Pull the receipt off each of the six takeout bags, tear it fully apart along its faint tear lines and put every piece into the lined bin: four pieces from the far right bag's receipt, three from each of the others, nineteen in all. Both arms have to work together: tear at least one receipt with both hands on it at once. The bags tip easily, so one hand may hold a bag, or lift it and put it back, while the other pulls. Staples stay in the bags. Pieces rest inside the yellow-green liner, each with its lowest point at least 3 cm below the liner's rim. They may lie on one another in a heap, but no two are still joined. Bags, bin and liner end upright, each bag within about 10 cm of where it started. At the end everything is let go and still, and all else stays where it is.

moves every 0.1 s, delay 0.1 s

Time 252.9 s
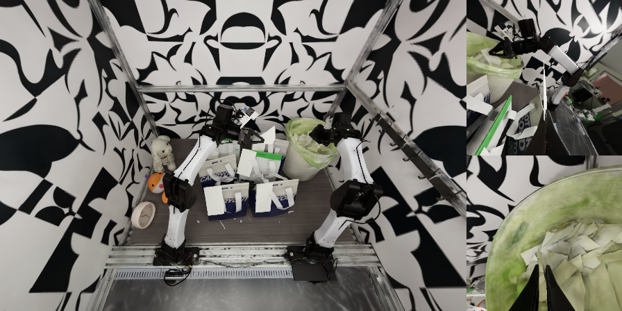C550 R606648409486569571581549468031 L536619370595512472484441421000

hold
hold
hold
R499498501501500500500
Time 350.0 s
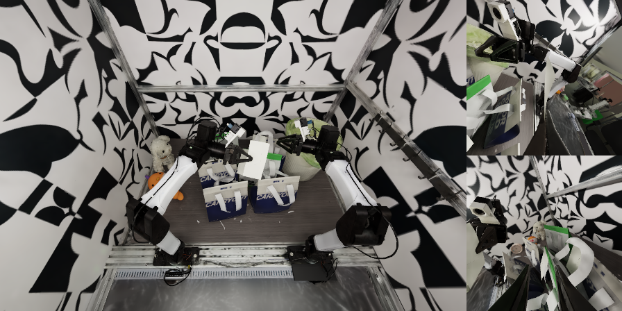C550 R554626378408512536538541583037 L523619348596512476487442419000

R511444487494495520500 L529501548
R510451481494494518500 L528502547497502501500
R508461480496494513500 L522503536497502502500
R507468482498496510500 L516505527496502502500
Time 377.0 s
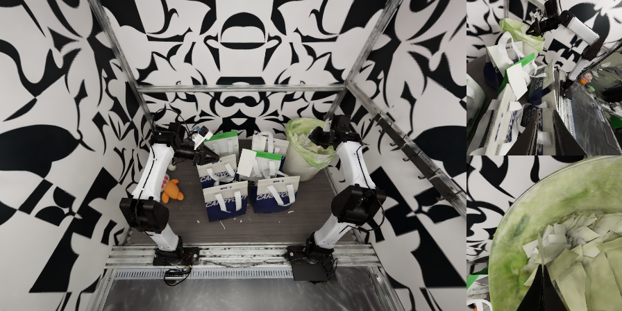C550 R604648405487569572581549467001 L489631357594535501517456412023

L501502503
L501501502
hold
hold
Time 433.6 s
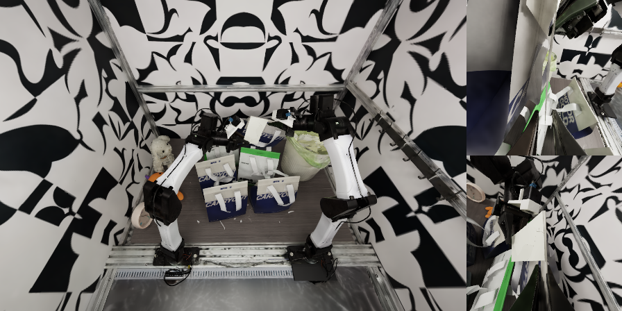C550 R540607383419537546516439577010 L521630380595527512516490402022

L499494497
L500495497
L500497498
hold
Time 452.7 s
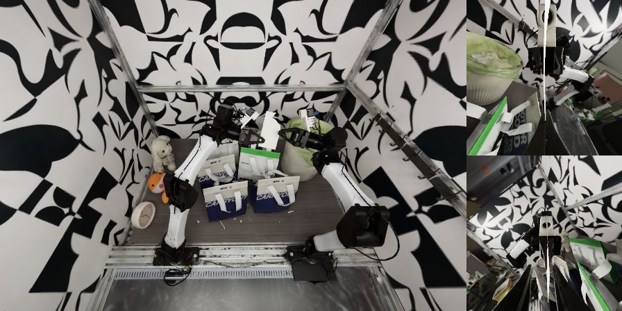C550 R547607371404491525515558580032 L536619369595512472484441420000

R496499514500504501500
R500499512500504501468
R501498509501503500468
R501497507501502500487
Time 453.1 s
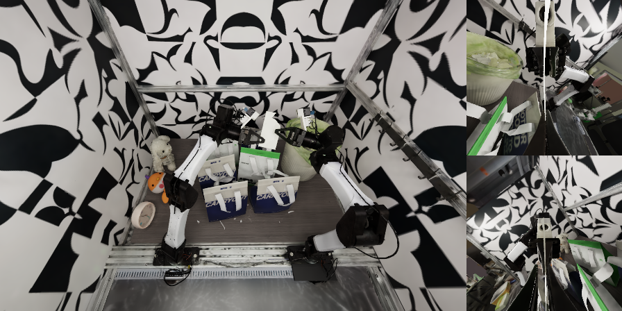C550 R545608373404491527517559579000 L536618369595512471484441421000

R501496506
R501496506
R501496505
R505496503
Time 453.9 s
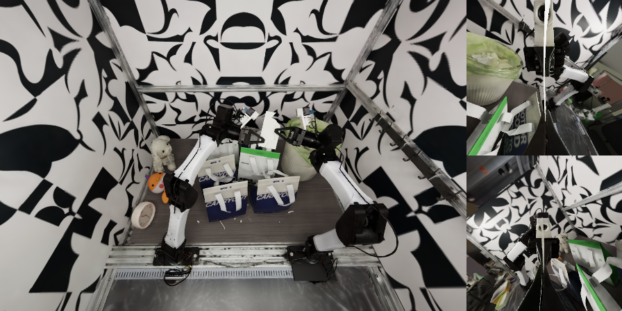C550 R547608372403492525515559579000 L537618369595512472484442420000

R549499537494518505500 L497500501
R556496560488530506500 L494500502
R548494564484532505500 L497499499
R544499561481533502500 L499498499
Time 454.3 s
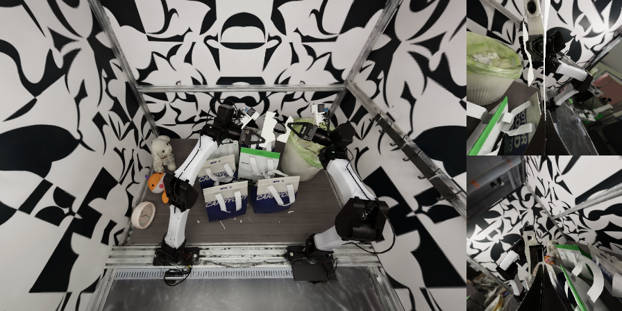C550 R563605387412490547530565570000 L537619369595513472485441421000

R548510558478535499500
R555527551475536495500
R558539544472536492500
R560548530470534488500
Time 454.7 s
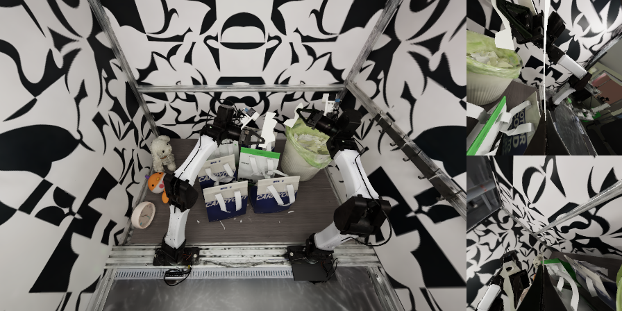C550 R576603402434502575551574544000 L537619369595512471484441421000

R559552518469532485500
R558556505468528483500
R556559496467525481500
R550566497468520482500 L500503501
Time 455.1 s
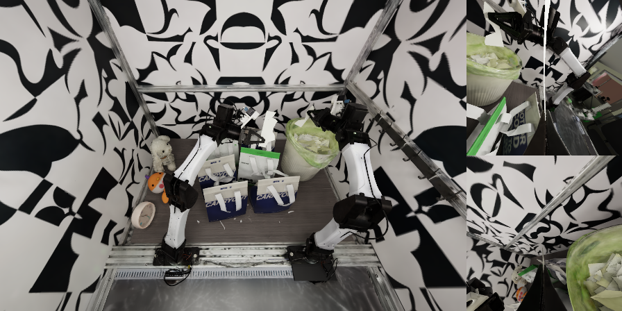C550 R593613408462531587570571505000 L537618369595512472484442420000

R545572499469516484500 L500503502
R538576504471511487500 L500503502
R533575507474507489500 L501503501
R525557505480504491500 L501503501
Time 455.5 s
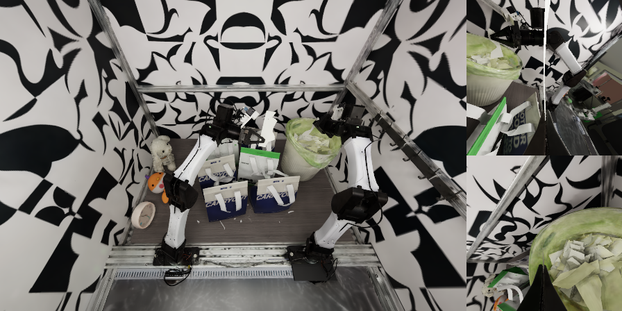C550 R605633410482559579578557475000 L536618369595512472484442420000

R518540502486502494500 L501503501
R510519499493500496500 L501503501
R505506498498499498500 L501503501
R502501498 L501503501
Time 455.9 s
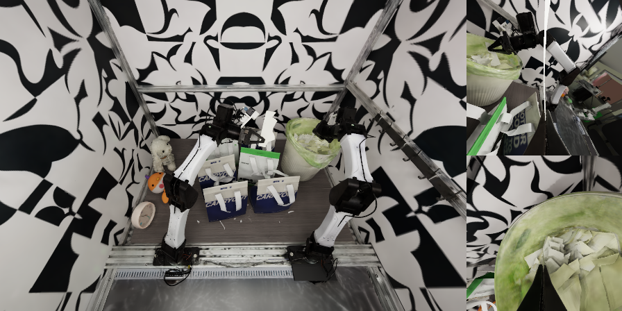C550 R609643411487569571581549467000 L536618369595512472484442420000

L501503501
L501503501
L501503501
L501502500
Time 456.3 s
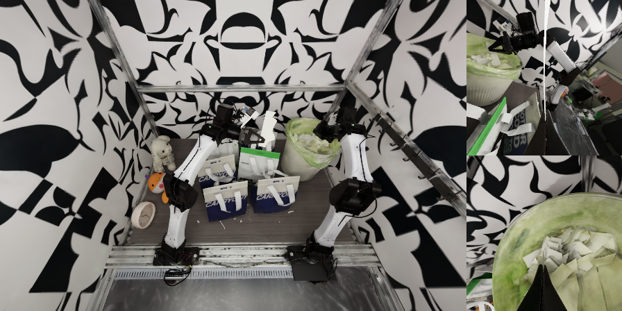C550 R610643411488569571581548467000 L536618369595512472484442420000

hold
hold
R498500500
hold
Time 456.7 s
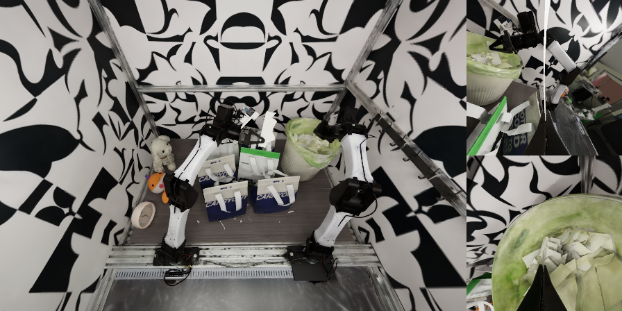C550 R610643410487569571581548467000 L536618369595512472484441421000

hold
hold
hold
hold
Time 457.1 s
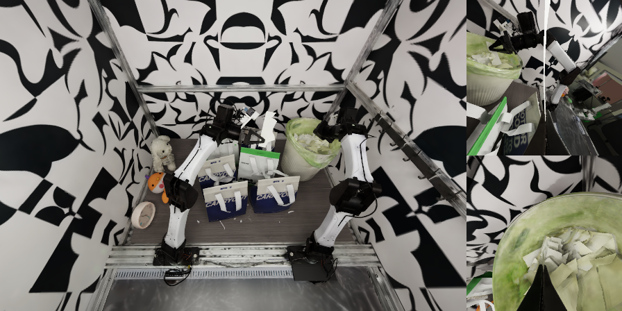C550 R610643410487569571581549468000 L536618369595512472484442420000

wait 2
R500500500500501500532
R500500500500501500532
R500499500500501500522
hold
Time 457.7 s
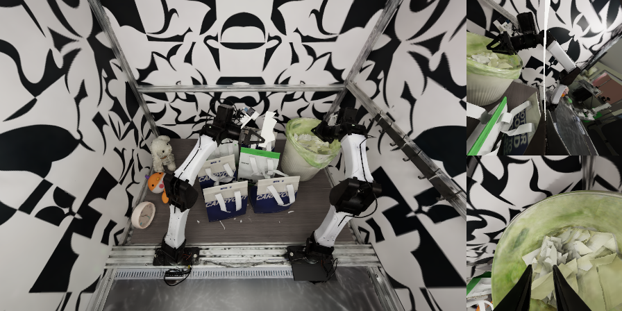C550 R610644410486569571581549468032 L536618369595512472484441421000

R500498500
R500498500
R500498500
R499496500501500500500
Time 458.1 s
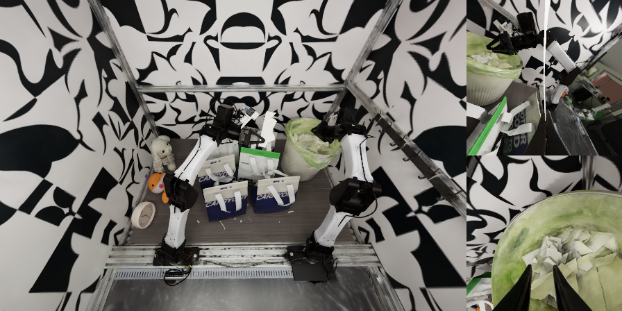C550 R610644410486569571581549467032 L536618369595512472484441421000

R498495499502500501500
R488484494509498504500
R478473488515496507500
R462454485523491511500
R452434490531486514500
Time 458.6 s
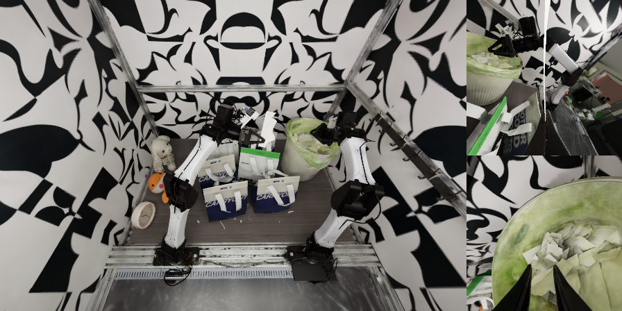C550 R606643406483564575578555471032 L536618369595512472484441421000

R439427499533479516500
R432431505531473517500
R430437504528469517500
R430444497525467516500
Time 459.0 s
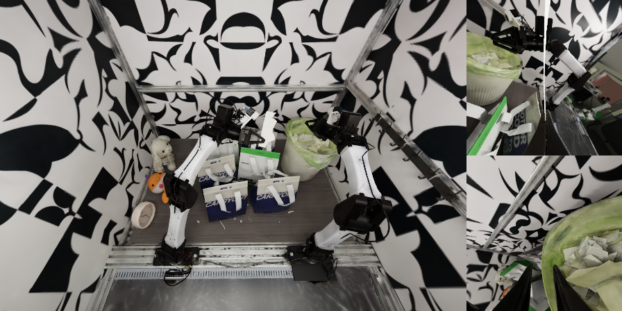C550 R591624406462538584572569502032 L536618369595512472484441421000

R431446485523464514500
R431446476523462512500
R433449465522460509500
R435455457521459507500
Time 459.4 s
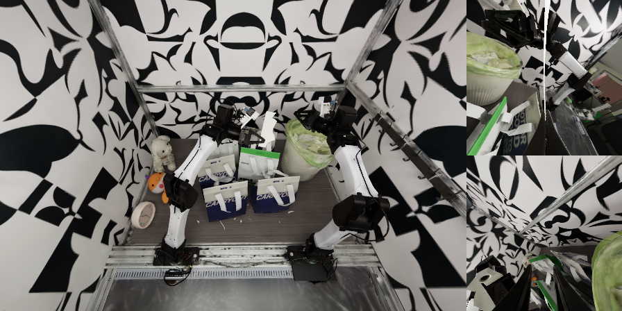C550 R569607402429509570553573544032 L536618369595512472484441421000

R441464451520460504500
R447471447519461502500
R461481455515468500500
R472487463511475499500
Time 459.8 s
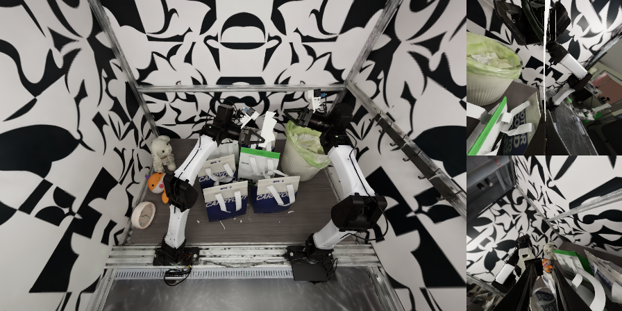C550 R554598390410497542530565570032 L536618369595512472484441421000

R485494478506485499500
R492499489503491499500
R496503496500495499500
R497505499499497500500
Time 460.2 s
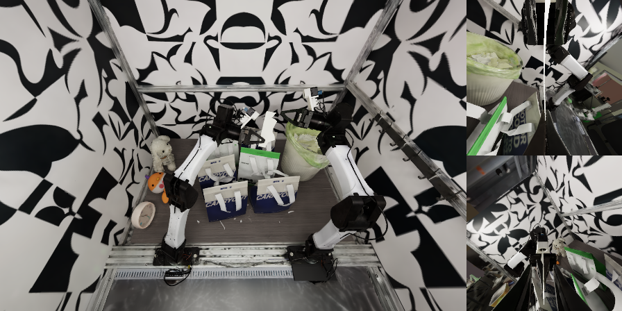C550 R550594382404494528519558579032 L536618369595512472484441421000

R497505501
R497505502
R498506503
R498506503
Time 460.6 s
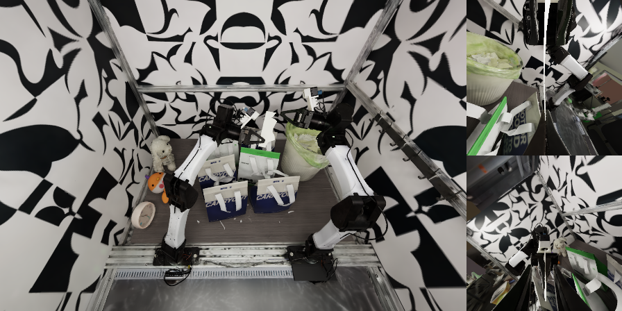C550 R549594381404494526518557580032 L536618369595512472484441421000

R499506504
R499505504
R500504503
R500502502
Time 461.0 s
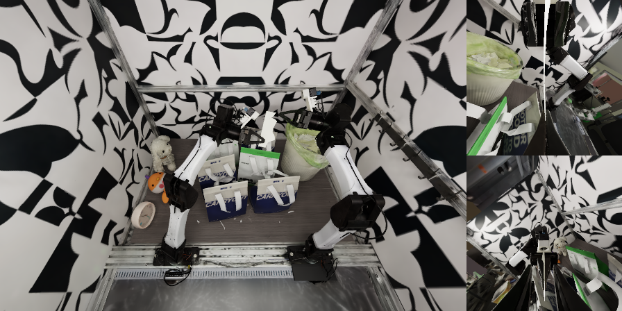C550 R549595382403494525517558579032 L536618369595512472484441421000

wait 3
R497499500
R494498501
R486498502
R481496505
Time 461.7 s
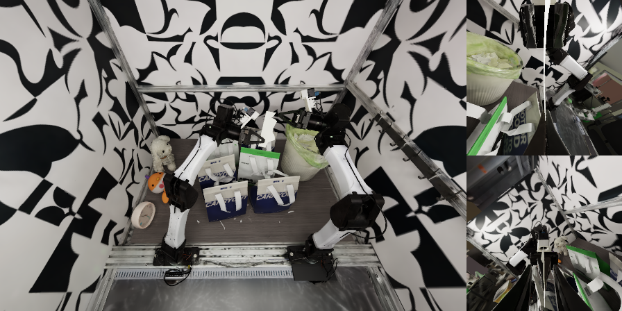C550 R547596382403495524516559579032 L536618369595512472484441421000

R481494506
R484492507502503500500
R491492506502504500500
R496493505502504500500
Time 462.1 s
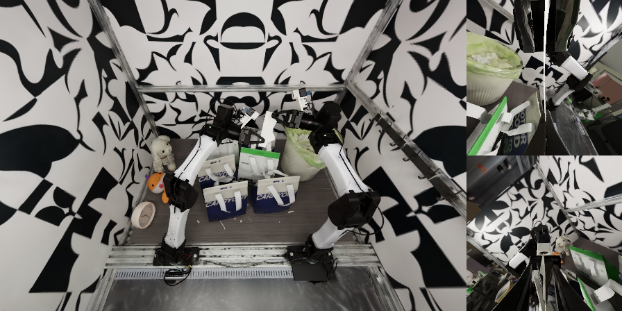C550 R541596383403495523515560578032 L536618369595512472484441421000

R500493504502503500468
R502493503503503500468
R502493502503502500487
R502493502503502500500
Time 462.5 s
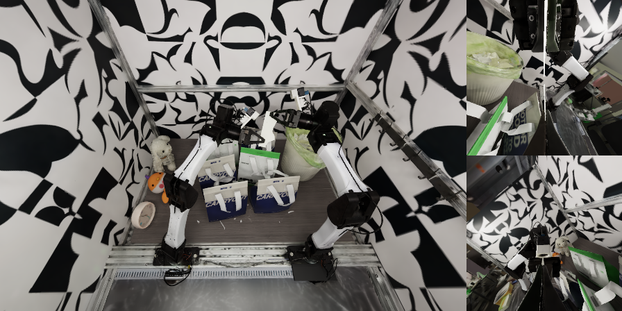C550 R540596384403495524516560578000 L536619369595512472485441421000

R502493502503502500500
R502493501502502500500
R503493502503504503500 L497505496
R503493502503506505500 L495511492
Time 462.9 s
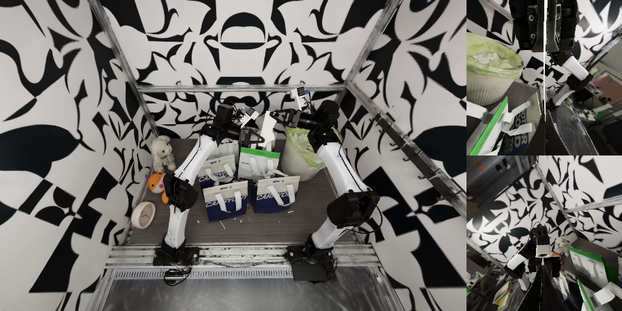C550 R540596384403496524516560579000 L536618370595512473485442420000

R506487505504510511500 L490524483
R511477508505515517500 L488533476
R519456516506518518500 L490531474
R530432525509521519500 L494525474501505498500
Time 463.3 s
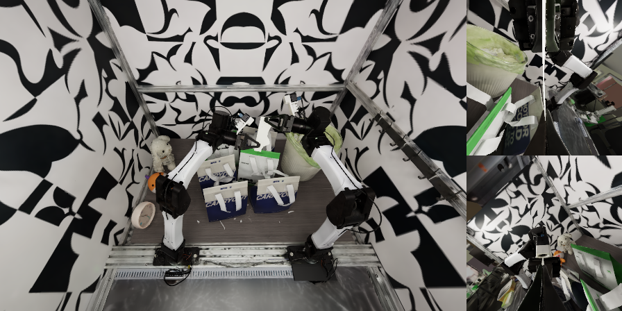C550 R534603382402494518510564576000 L531626368597514480491442419000

R540423532510524517500 L500518477500508498500
R546425540509527516500 L502521478496510499500
R564439551503539514500 L503525475492514501500
R579452561498549513500 L502530471489516502500
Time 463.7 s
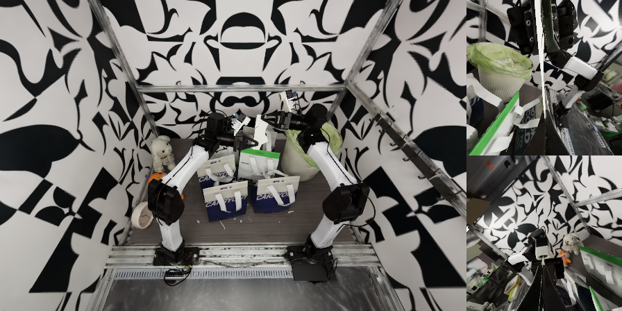C550 R531598383401493510504563577001 L531622370599511490497451413001

R599467570492561510500 L502531469488518503500
R618478581489571506500 L501530468488518503500
R636489583488580500500 L500526468490518502500
R654502588486588494500 L498524469491518501500
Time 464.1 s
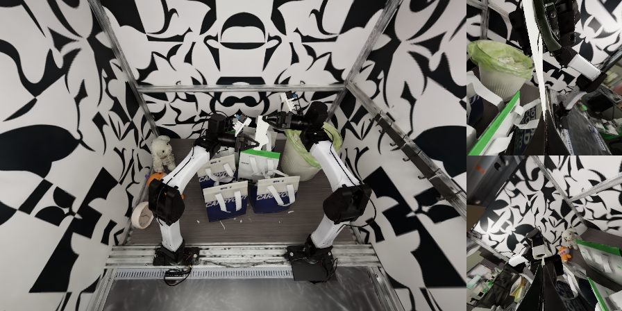C550 R533602384401498514509571570001 L532624370599512490498448414001

R675521587482596486499 L497524471491518501500
R697540586476605478499 L496523471492518500500
R696539585477604478499 L496522472492518500500
R695536584479603478499 L495521471493518500500
